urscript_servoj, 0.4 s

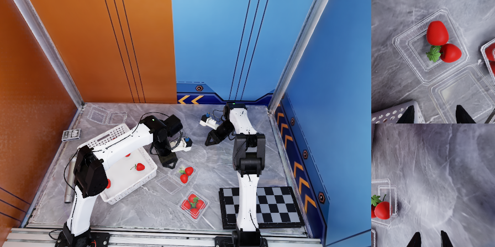R joints 3 136 117 -79 -36 -48, 432 -193 79, -11 58 -81, 72 -51 -47, 22. L joints -43 123 115 -76 11 19, 294 -20 125, -7 -19 -98, -90 -42 15, 45. Camera -141 -108 920, 64 3 -77, 3 -100 -1
servoj([0.0451, 2.3674, 2.0481, -1.3754, -0.6316, -0.8364]) # right
rq_move(195) # right
servoj([-0.7586, 2.1518, 2.0050, -1.3351, 0.1918, 0.3384]) # left
rq_move(132) # left

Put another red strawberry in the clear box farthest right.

rq_move(196) # right
servoj([-0.5869, 1.9959, 1.8256, -1.2831, 0.1628, 0.5043]) # left
rq_move(135) # left
